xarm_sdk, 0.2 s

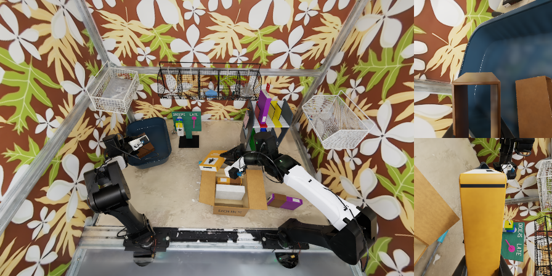R 260 -27 273, 27 87 -42, 44 28 85, 25. L 452 433 144, 89 -16 -42, -44 -43 -79, 29. Camera -130 44 880, 63 0 -77, 1 -100 1
right.set_servo_cartesian([259.6, -27.0, 272.6, 116.3, -17.7, 154.4])
right.set_gripper_position(228)
left.set_servo_cartesian([452.1, 433.2, 143.5, -118.0, -27.0, -86.4])
left.set_gripper_position(268)

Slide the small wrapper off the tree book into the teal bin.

right.set_servo_cartesian([259.5, -27.1, 272.5, 116.4, -17.8, 154.4])
right.set_gripper_position(0)
left.set_servo_cartesian([457.3, 438.9, 142.3, -118.5, -26.9, -85.3])
left.set_gripper_position(222)
